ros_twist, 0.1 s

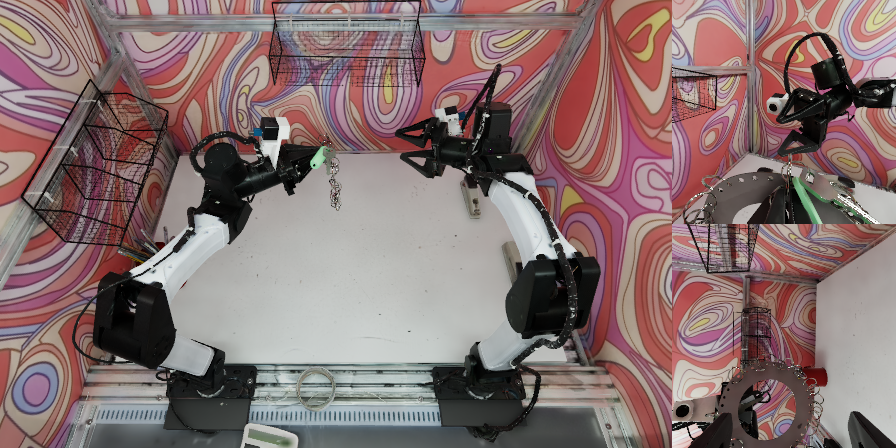R 416 -132 357, 43 87 -24, 2 -27 -96, 69. L 350 47 402, 35 -93 14, -94 -35 5, 2. Camera -184 -1 937, 56 2 -83, 1 -100 -2

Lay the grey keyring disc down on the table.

right_twist: {linear: {x: 0.040, y: -0.078, z: -0.086}, angular: {x: -0.34, y: -0.06, z: -0.23}}
right_gripper: {position: 0.070}
left_twist: {linear: {x: 0.019, y: -0.027, z: -0.070}, angular: {x: 0.28, y: 0.14, z: 0.13}}
left_gripper: {position: 0.000}
